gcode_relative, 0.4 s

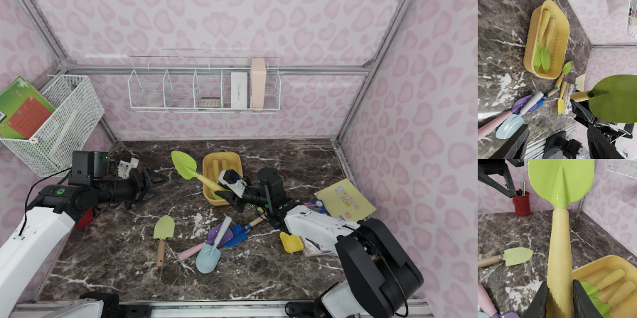R 326 -1 198, 37 89 -26, 93 -35 10, 25. L 302 170 258, 46 -67 -59, 24 -54 80, 58. Camera -45 -59 803, 64 -1 -77, -1 -100 0

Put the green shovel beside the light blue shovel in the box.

T1 G91 G1 X36.0 Y-17.5 Z18.6 A-0.3 B-32.5 C9.1 S0.0
T2 G91 G1 X23.2 Y-54.6 Z20.9 A-25.1 B14.8 C-12.7 S68.5
